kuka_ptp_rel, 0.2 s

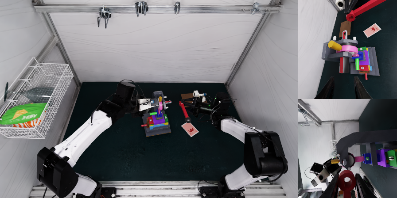R joints 2 92 49 31 -66 82, 381 -133 236, 35 93 -8, -6 -6 -100, 28. L joints -30 83 77 -32 16 56, 346 54 268, 51 -62 -60, -82 -15 -55, 37. Camera -121 56 877, 64 -1 -77, -1 -100 1

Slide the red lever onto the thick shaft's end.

R: PTP_REL {A1 0.84, A2 1.08, A3 0.75, A4 0.68, A5 0.21, A6 1.17}
R: GRIP(14.1)
L: GRIP(37.6)
